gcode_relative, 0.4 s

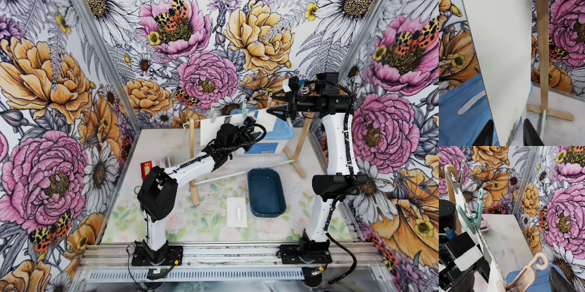R 416 -147 457, 30 93 -21, 94 -25 25, 69. L 417 -112 307, 59 -80 -9, -81 -58 -13, 30. Camera -156 55 882, 65 -1 -76, -1 -100 0

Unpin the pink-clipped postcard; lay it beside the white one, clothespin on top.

T1 G91 G1 X0.0 Y0.3 Z-0.4 A0.0 B0.0 C0.0 S69.5
T2 G91 G1 X-0.1 Y-0.1 Z-0.8 A0.1 B0.2 C0.0 S30.3
